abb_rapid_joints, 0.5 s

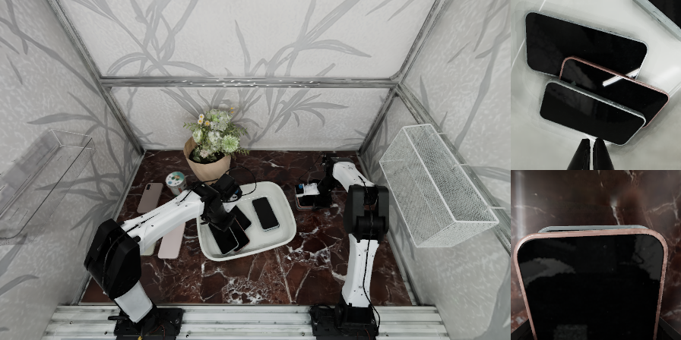R joints -2 131 102 -62 -15 -96, 432 -274 17, -1 27 -96, 100 6 1, 74. L joints -36 102 79 -58 0 -2, 291 88 98, 13 -9 -99, -57 -82 0, 3. Camera -60 -28 847, 62 0 -78, 0 -100 0
T_ROB_R: MoveAbsJ [-1.7,130.9,102.0,-62.1,-15.3,-95.6], vmax, fine, tool0;
T_ROB_R: g_MoveTo 73.9;
T_ROB_L: MoveAbsJ [-36.5,102.0,78.9,-57.8,-0.3,-1.7], vmax, fine, tool0;
T_ROB_L: g_MoveTo 2.8;

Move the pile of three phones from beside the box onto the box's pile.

T_ROB_R: MoveAbsJ [-1.7,130.9,102.0,-62.2,-15.3,-95.5], vmax, fine, tool0;
T_ROB_R: g_MoveTo 56.6;
T_ROB_L: MoveAbsJ [-34.2,97.8,88.8,-68.3,-0.2,-2.3], vmax, fine, tool0;
T_ROB_L: g_MoveTo 44.8;
